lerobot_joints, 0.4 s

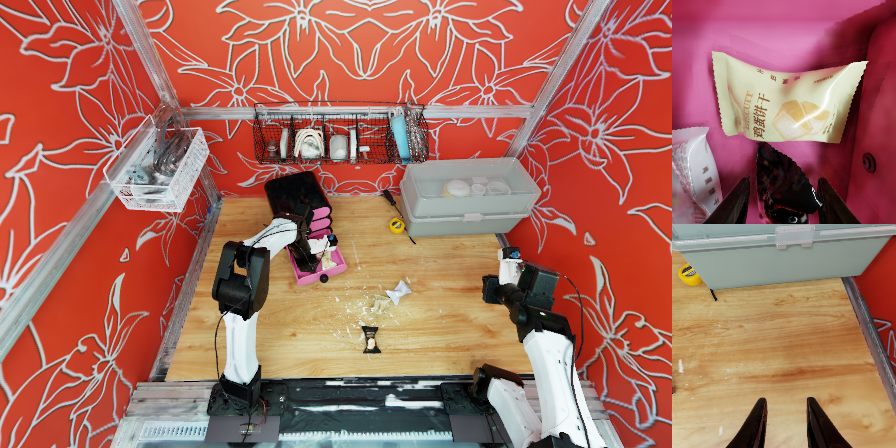R joints -18 45 35 -30 -9 -8, 265 -363 162, 76 -8 -64, -10 -99 1, 31. L joints -16 118 89 -53 10 52, 395 161 39, 8 -19 -98, -93 -36 0, 46. Camera -122 69 874, 64 0 -77, 0 -100 -1
{"right_j1.pos": -17.6, "right_j2.pos": 45.3, "right_j3.pos": 35.0, "right_j4.pos": -30.2, "right_j5.pos": -9.2, "right_j6.pos": -8.3, "right_grip.pos": 33, "left_j1.pos": -16.2, "left_j2.pos": 118.3, "left_j3.pos": 88.7, "left_j4.pos": -52.6, "left_j5.pos": 9.5, "left_j6.pos": 52.1, "left_grip.pos": 49}

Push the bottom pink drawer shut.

{"right_j1.pos": -17.6, "right_j2.pos": 45.3, "right_j3.pos": 35.0, "right_j4.pos": -30.2, "right_j5.pos": -9.2, "right_j6.pos": -8.3, "right_grip.pos": 33, "left_j1.pos": -15.8, "left_j2.pos": 117.8, "left_j3.pos": 91.2, "left_j4.pos": -55.8, "left_j5.pos": 9.6, "left_j6.pos": 52.5, "left_grip.pos": 65}
